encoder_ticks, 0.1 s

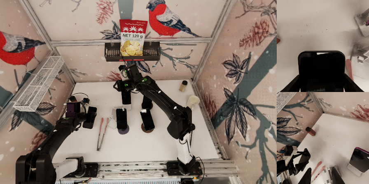R joints 38 117 122 -41 -18 20, 411 85 308, 40 72 -56, 56 -68 -47, 35. L joints 1 68 40 -21 9 9, 320 288 131, 64 -12 -76, -20 -98 -1, 71. Camera -120 -48 902, 63 0 -78, -2 -100 -2
2484,3377,3433,1581,1842,2279,35,2063,2818,2498,1805,2145,2154,71

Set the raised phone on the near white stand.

2473,3367,3432,1592,1735,2254,35,2022,2767,2523,1854,2169,2188,55
